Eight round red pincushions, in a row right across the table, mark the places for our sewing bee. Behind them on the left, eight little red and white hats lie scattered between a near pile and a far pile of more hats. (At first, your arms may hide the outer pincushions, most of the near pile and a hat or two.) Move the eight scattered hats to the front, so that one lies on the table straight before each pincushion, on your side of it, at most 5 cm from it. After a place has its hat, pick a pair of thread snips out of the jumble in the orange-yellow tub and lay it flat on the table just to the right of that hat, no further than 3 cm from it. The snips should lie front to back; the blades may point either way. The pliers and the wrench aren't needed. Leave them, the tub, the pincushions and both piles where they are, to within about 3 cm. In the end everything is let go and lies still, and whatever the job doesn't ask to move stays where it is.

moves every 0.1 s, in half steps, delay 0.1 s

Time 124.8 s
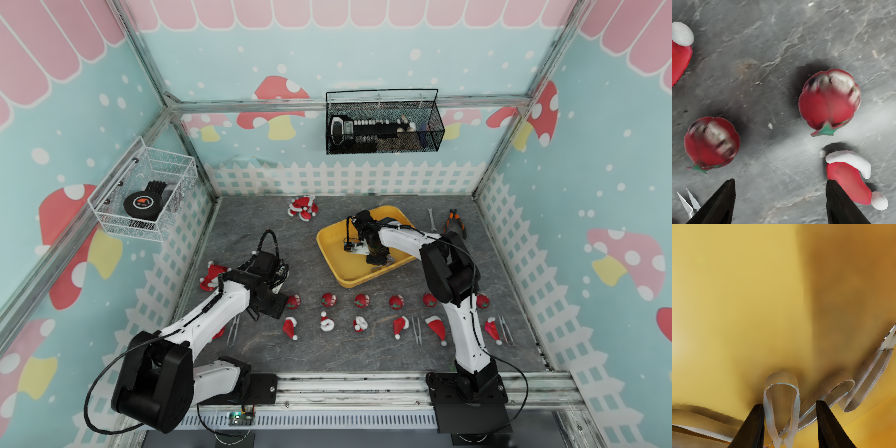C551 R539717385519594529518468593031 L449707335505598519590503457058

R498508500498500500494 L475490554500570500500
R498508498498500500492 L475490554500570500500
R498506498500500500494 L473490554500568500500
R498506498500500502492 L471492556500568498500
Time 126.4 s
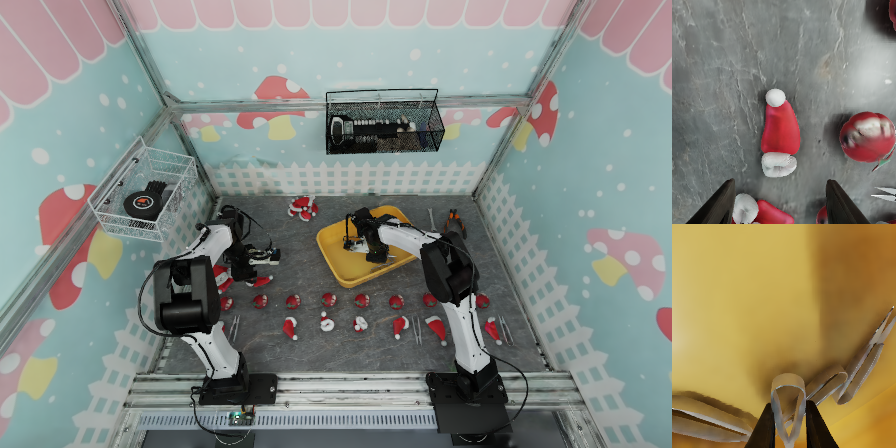C551 R539714385520594527517469594019 L430705360512599504520501402058

R495402484504500504500 L500500504498502494500
R491398485506500506500 L500500504
R489396485508500508500
R489400489510500507500
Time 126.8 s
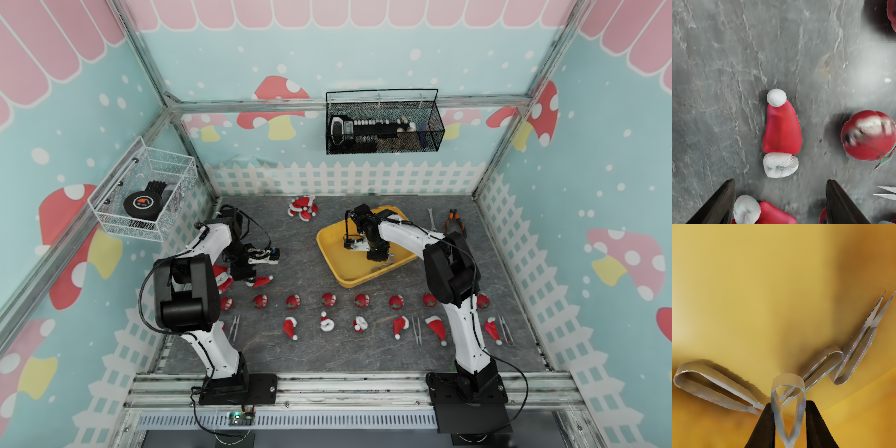C551 R539709383522595524516472595019 L430705361514599503519500402058

R491408489510502507500
R491414491508502508500
R491418491508502508500
R492416492510502507500
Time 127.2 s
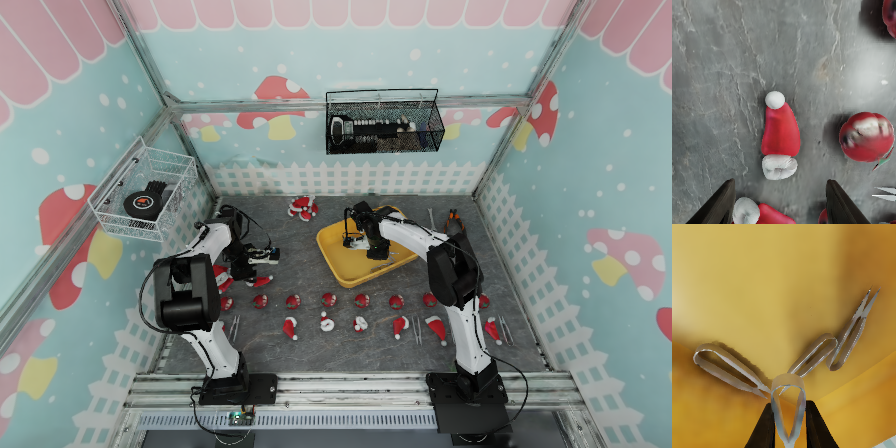C551 R538705382521595524516472595019 L430705361515599502519500402058

R491416491510502507500
R492418492511502509500
R492422494513502509500
R494428496513502509500
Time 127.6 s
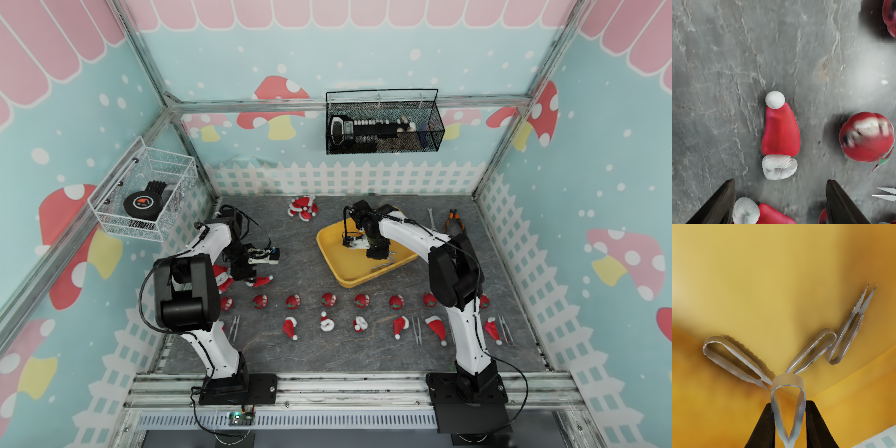C551 R538703381522595524516473595019 L430705361515599502519500402058

R494432498510502507500
R494436496510502507500
R494438496510502507500
R494442498510502507500
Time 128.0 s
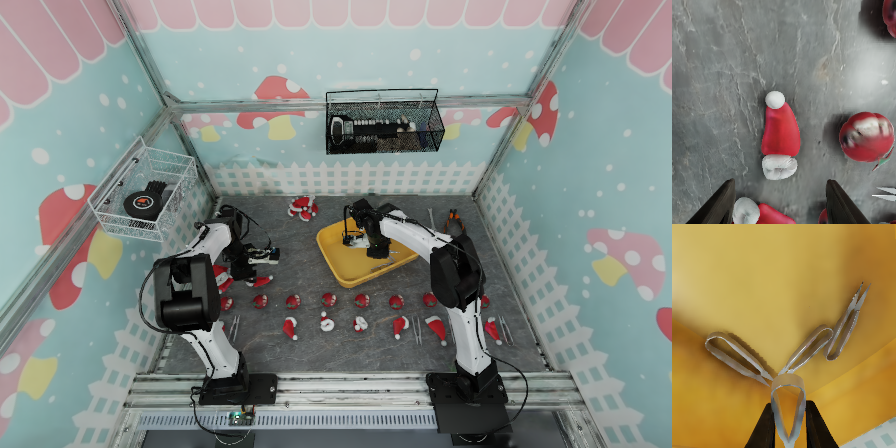C551 R538700381521595525516472595019 L430705361515599502519500402058

R496454502508502506500
R498476502
hold
R504510498
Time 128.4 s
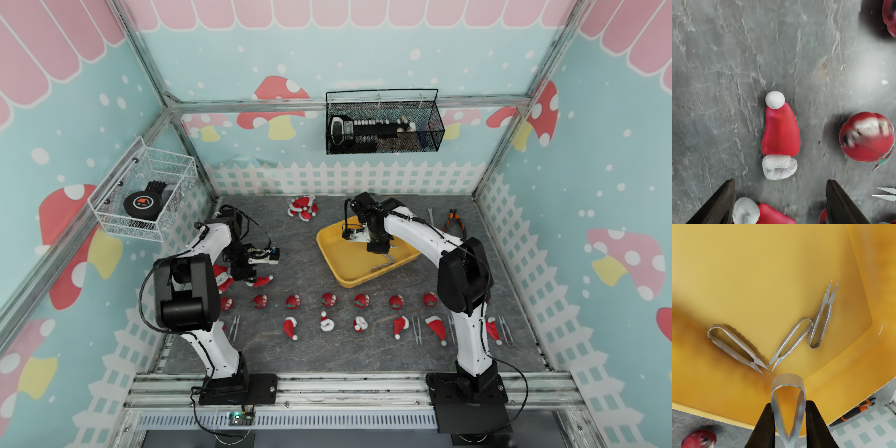C551 R537693381518594529518468593019 L430705361515599502519500402058

R502510498
R502510500
R502510500
R502508500
R502508500
R502508500
R500508500
R502508500
R502508500
R502508500
R500506500
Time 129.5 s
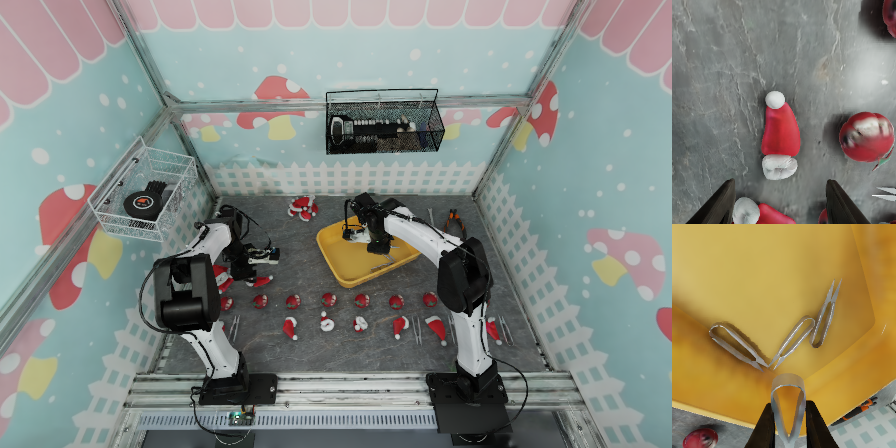C551 R537693380518594528518468593019 L430705361515599502519500402058

R500504500
R500504500
R500504500
R500504500
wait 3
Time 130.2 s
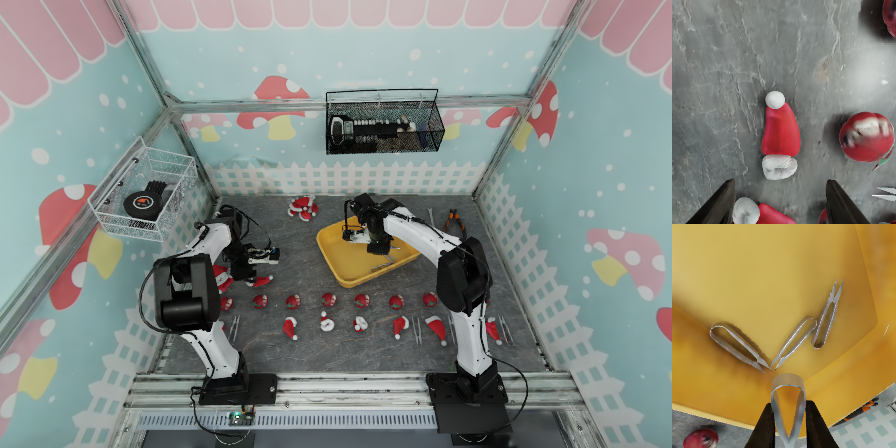C551 R537694380519594528518469593019 L430705361515599502519500402058

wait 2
R499494482498508504500 L500516500
R498490464498516506500 L502530502
R496490440495530510500 L504546502
R493482422495542516500 L506558496
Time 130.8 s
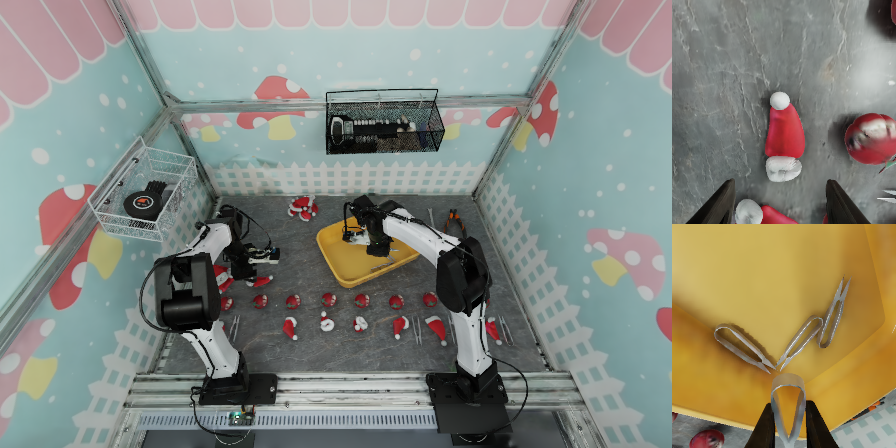C551 R537696378520595526521470593019 L430707362515599503519501402058

R493472418497550522500 L506558494
R493470418497554524500 L508552498
R493476422498556526500 L508546500
R493484422495556524500 L508542500
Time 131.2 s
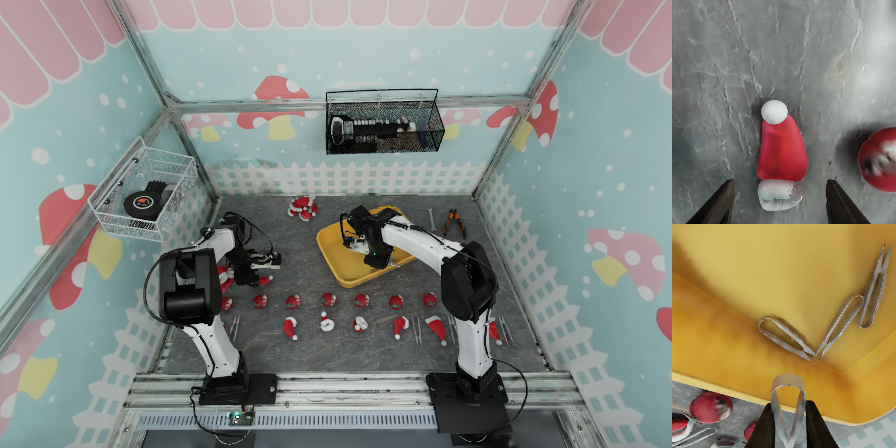C551 R536696367520596519542474587019 L430714361515599502519499402058

R493490422493556524500 L508536498
R490490426493558524500 L508532498
R490490428496558526500 L508526496
R488490431496558526500 L508522494
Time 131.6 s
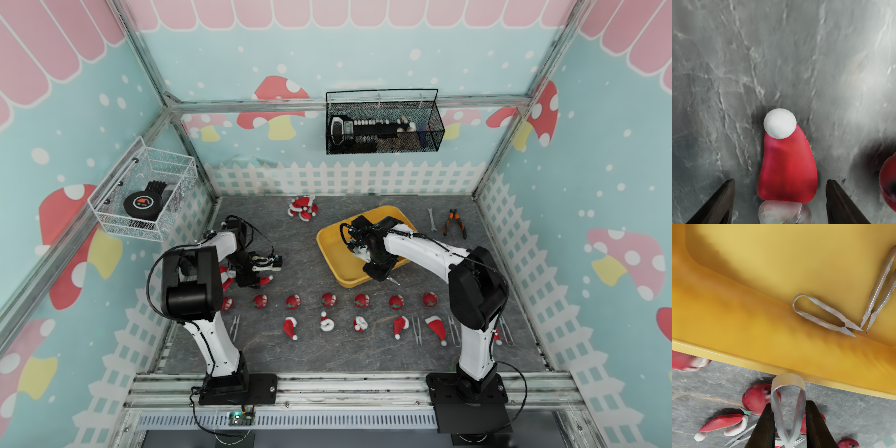C551 R536699354516598510567482572019 L430719362515599504520501402058

R486492433496558526500 L508518492500502500495
R482494437498558528500 L507514490498502500495
R482500439498558528500 L509512487498502500492
R482504439498558528500 L509510487498502500492
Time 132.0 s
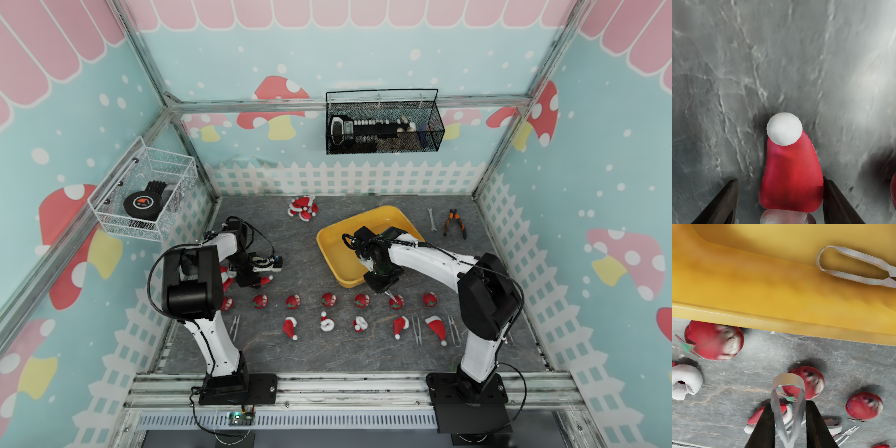C551 R536701343510599503585490552019 L430720363515599504520501402051

R479508443498558528500 L507510488498502500492
R477514445498556528500 L507508490498502500492
R475524449498556528500 L506506492498502500492
R475532453498556528500 L506506496500502500492
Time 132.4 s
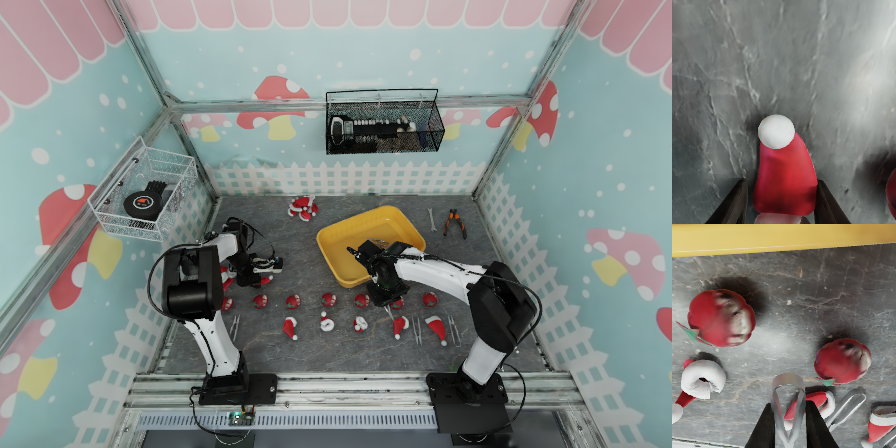C551 R536706334504600498595497532019 L430721362515599503520500402041

R474538468500554528500 L506506496500502500492
R473542480500550528500 L506506496500502500492
R470536496503538524500 L504506496500500500492
R470530506505524520500 L504506496500500500492
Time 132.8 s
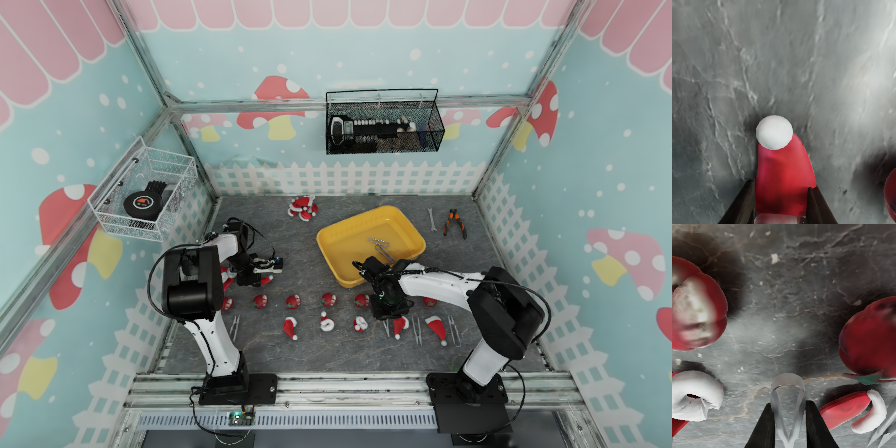C551 R536716326497600495600504506019 L430721362514599503519501402031

R471518512505514516500 L504506498500500500495
R477516509503506512500 L504506498500500500495
R484510505500504508500 L504492498498500500506
R490504501500502508500 L504478498
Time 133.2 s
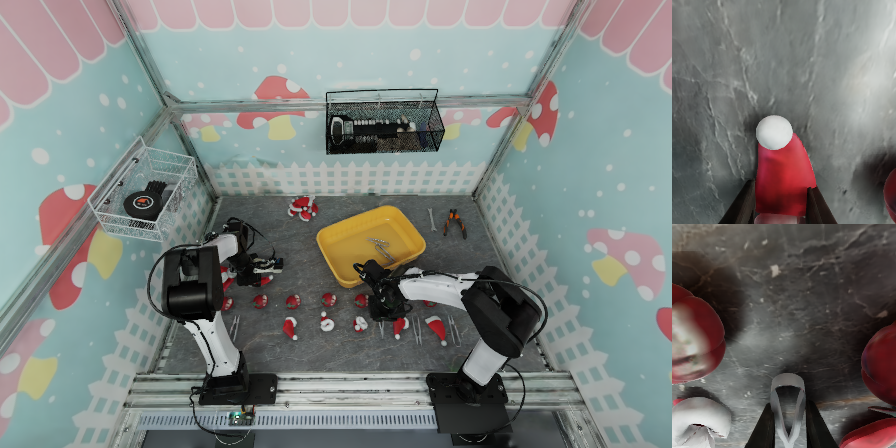C551 R534719327492600498600508501019 L430721362514599504520501402031

R492500498500502506500 L504456494
R494500498 L504438492
R494498498 L502434496
R494498498 L502432494
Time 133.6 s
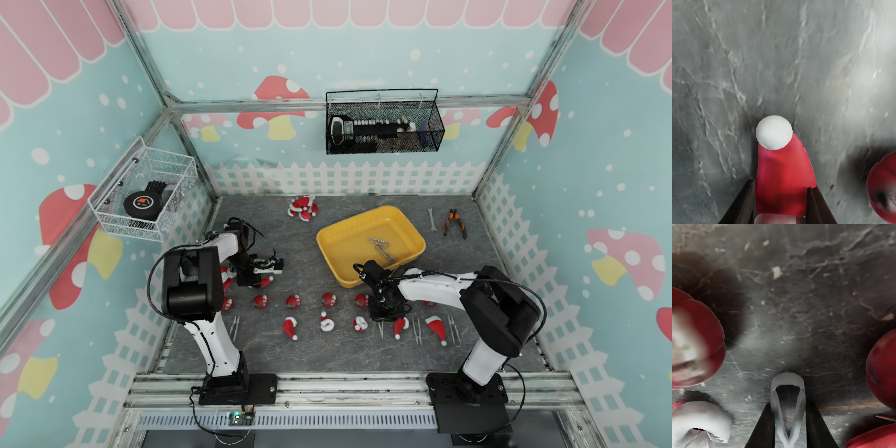C551 R533719327492600498600508501019 L431717360514599501519498402031

R494498498 L503440488
R494498498 L503446482
R496500498 L503450484
R496500498 L503458484
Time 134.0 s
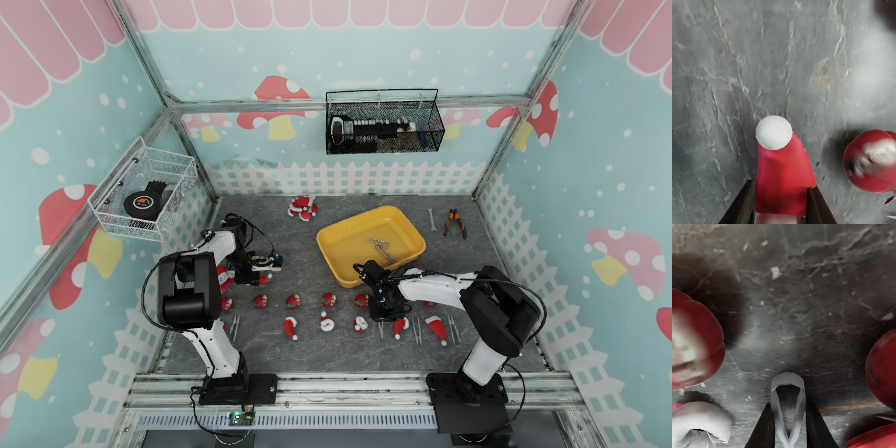C551 R533719327492600498600508500019 L431713359514599502519499402031

R496498498 L503464484
R496498498 L503468482
R496498498 L503470478
R496498498 L503472476
